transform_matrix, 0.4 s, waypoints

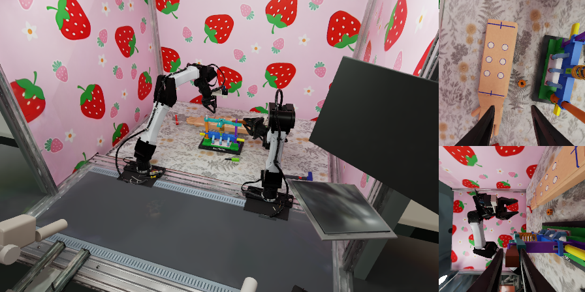R 313 -117 174, 48 88 -1, 0 0 -100, 29. L 437 94 159, 10 -38 -92, -98 -20 -2, 57. Camera -871 -350 872, 78 25 -58, 30 -95 0
right matrix: 0.880 -0.003 0.475 0.313 -0.475 -0.004 0.880 -0.117 0.000 -1.000 -0.005 0.174; gripper: 0.029
left matrix: 0.176 -0.979 0.100 0.437 -0.905 -0.201 -0.376 0.094 0.388 -0.025 -0.921 0.159; gripper: 0.057

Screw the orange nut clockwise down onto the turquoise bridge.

right matrix: 0.879 -0.003 0.477 0.313 -0.477 -0.004 0.879 -0.117 -0.001 -1.000 -0.005 0.175; gripper: 0.030
left matrix: 0.264 -0.937 0.229 0.456 -0.826 -0.342 -0.448 0.100 0.498 -0.071 -0.865 0.119
